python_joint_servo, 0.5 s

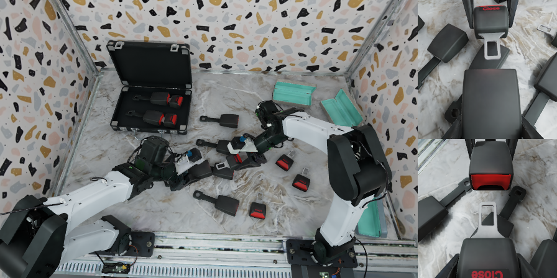R joints 25 110 71 -48 -50 -85, 263 -42 77, -29 71 -64, 93 37 -2, 51. L joints -29 68 25 -4 31 27, 214 90 82, 29 -72 -63, -93 -37 1, 48. Camera -94 32 823, 51 2 -86, 5 -100 0
right.servo_j([0.429, 1.925, 1.244, -0.843, -0.874, -1.477])
right.gripper.move(0.051)
left.servo_j([-0.504, 1.184, 0.438, -0.070, 0.534, 0.477])
left.gripper.move(0.048)

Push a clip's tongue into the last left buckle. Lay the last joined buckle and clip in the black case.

right.servo_j([0.443, 1.916, 1.249, -0.826, -0.872, -1.454])
right.gripper.move(0.010)
left.servo_j([-0.504, 1.189, 0.439, -0.077, 0.528, 0.475])
left.gripper.move(0.005)
